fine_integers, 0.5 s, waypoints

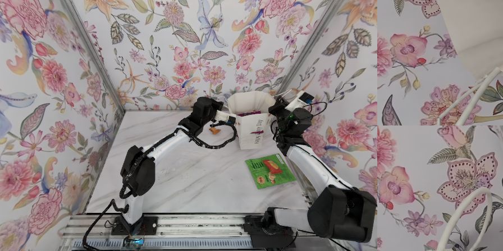R 457 -370 369, 97 -19 12, -13 -89 -43, 4. L 469 -104 327, 74 -66 -13, -9 9 -99, 4. Camera -61 59 799, 64 0 -77, 0 -100 0
45702,-37028,36897,-18711,6232,-21997,352,46914,-10422,32675,-8248,18453,-16206,372

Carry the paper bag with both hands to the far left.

45794,-29605,37428,-17714,4970,-21998,20,46408,-1841,37146,-8012,17297,-16819,28
